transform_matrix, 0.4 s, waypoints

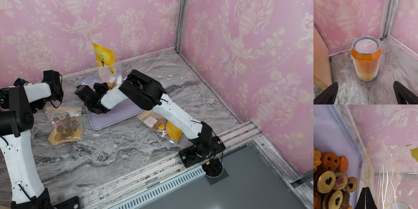R 504 -13 77, 88 -42 -21, 10 -27 96, 3. L 527 354 90, 38 86 -34, 91 -41 -3, 85. Camera -200 -9 712, 58 -25 -78, -40 -92 -1
right matrix: 0.461 0.097 0.882 0.504 0.866 -0.268 -0.423 -0.013 0.195 0.959 -0.208 0.077; gripper: 0.003
left matrix: 0.164 0.910 0.381 0.527 0.303 -0.414 0.858 0.354 0.939 -0.026 -0.344 0.090; gripper: 0.085

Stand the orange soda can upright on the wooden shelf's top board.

right matrix: 0.520 0.203 0.829 0.503 0.841 -0.293 -0.455 -0.011 0.150 0.934 -0.323 0.096; gripper: 0.000
left matrix: 0.163 0.910 0.380 0.527 0.304 -0.413 0.858 0.354 0.939 -0.025 -0.344 0.090; gripper: 0.086
